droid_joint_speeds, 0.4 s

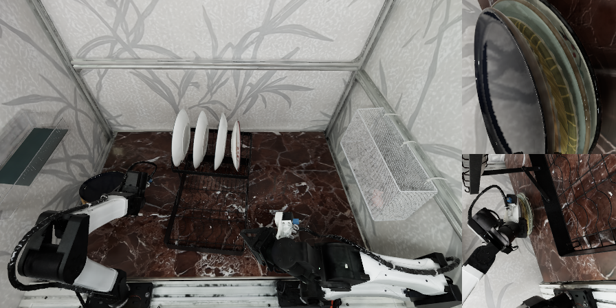R joints 84 34 43 -43 29 108, 104 -95 254, 56 67 -49, -32 -37 -87, 28. L joints -7 88 39 -11 -43 43, 327 376 80, 46 63 -63, -40 -48 -78, 18. Camera -114 -41 887, 63 -2 -78, -1 -100 1

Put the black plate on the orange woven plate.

[0.00, 0.00, 0.00, 0.00, 0.00, 0.00, 0.70, -0.06, -0.08, 0.02, -0.21, 0.00, -0.09, 0.81]
